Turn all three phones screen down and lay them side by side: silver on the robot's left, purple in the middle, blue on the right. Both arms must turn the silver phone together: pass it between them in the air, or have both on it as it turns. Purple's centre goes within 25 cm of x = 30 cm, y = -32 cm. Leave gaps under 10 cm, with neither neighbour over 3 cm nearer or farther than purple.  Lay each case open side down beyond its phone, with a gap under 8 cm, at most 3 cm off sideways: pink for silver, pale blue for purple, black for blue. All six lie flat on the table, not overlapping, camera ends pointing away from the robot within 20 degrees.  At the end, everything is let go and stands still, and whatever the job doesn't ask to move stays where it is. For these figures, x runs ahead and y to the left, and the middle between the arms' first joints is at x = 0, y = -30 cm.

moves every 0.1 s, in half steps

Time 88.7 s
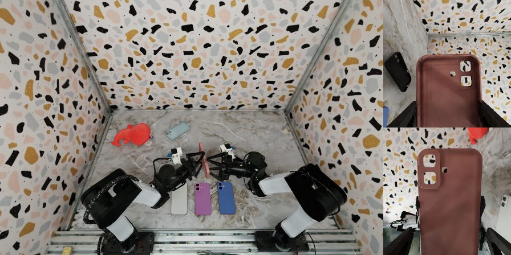C550 R515678350401502515502600499093 L513677359576501565501400500074

R494502499
R495500497 L500500500499500502490
R493500496
R495500497 L500500500499500502504
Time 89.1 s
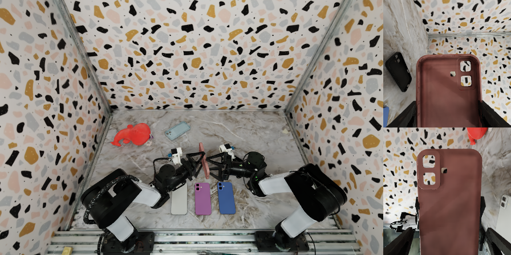C550 R515678350401503515503600498093 L513678359576502565501400501074

R497500498
L500498500500500500490
L500494500
L500494500501500498504
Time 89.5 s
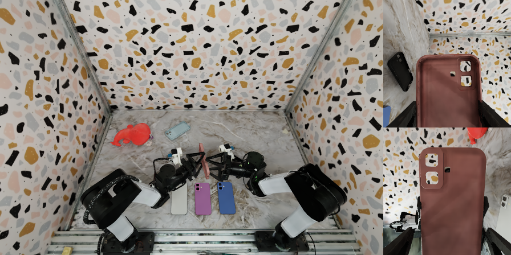C550 R515678350401503515503600498093 L513678359576502565502400502074

L500494500
L500496500501500498490
hold
L500498500501500498504
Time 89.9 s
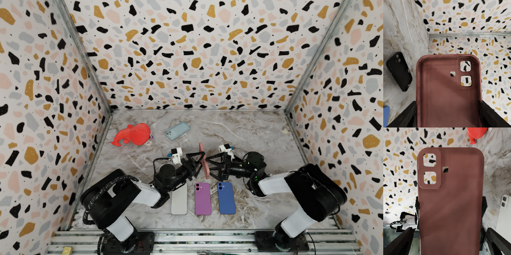C550 R515678350401503515503600498093 L513678359576502565502400501074

hold
L500498500501500498490
R498500499500500500474
R498500499500500500474 L500498500501500498504
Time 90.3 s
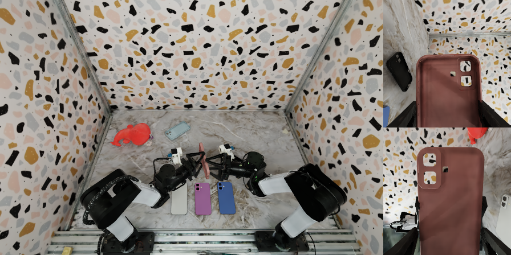C550 R515678350401503515503600498078 L513678359576502565502400501074

R500500500500500500487
R500500500500500500494
R500500500500500500494 L500500500500500500490
R500500500500500500494
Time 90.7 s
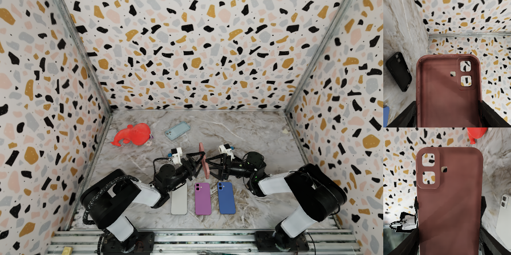C550 R515678350401503515503600498074 L513677359576502565501400501074

R500500500500500500504 L500500500500500500504
hold
hold
L500500500500500500490
L500500500500500500520
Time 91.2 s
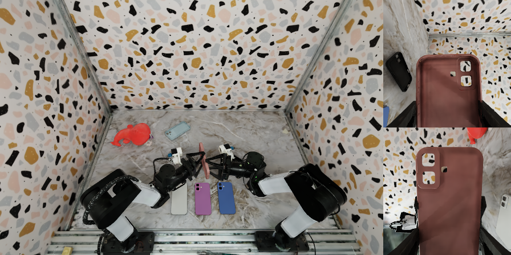C550 R515678350401503515503600498074 L513677359576502565501400501077

L500500500500500500520
L500500500500500500514
L500506500
L500506500
